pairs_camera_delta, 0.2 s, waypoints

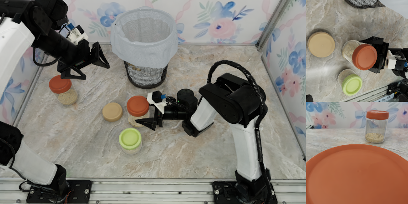R -48 36 763, -99 -2 14, 10 -82 56, 84. L -181 -97 603, 47 34 81, 87 -30 -38, 93. Camera 714, 0 -56 -83

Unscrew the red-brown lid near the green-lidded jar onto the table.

R: position x=+1 y=-7 z=-2 rotation rx=-0.3 ry=+2.5 rz=+0.6 grip=-16 | L: position x=+0 y=+0 z=+0 rotation rx=+0.2 ry=-0.2 rz=-0.1 grip=+1
